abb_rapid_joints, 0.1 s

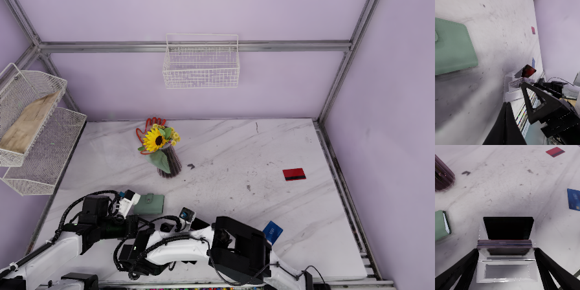R joints 80 125 95 -77 43 115, 171 25 74, 61 -34 -71, -47 -88 1, 84. L joints -5 63 19 -15 49 -16, 198 150 80, 25 -79 -55, -21 -60 77, 0. Camera -115 -65 882, 63 -1 -78, -2 -100 0
T_ROB_R: MoveAbsJ [80.0,125.4,94.6,-76.5,42.7,115.1], vmax, fine, tool0;
T_ROB_R: g_MoveTo 84.4;
T_ROB_L: MoveAbsJ [-5.4,63.2,19.3,-15.3,49.0,-15.7], vmax, fine, tool0;
T_ROB_L: g_MoveTo 0.0;

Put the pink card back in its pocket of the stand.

T_ROB_R: MoveAbsJ [80.1,125.6,94.8,-77.1,42.5,115.9], vmax, fine, tool0;
T_ROB_R: g_MoveTo 95.6;
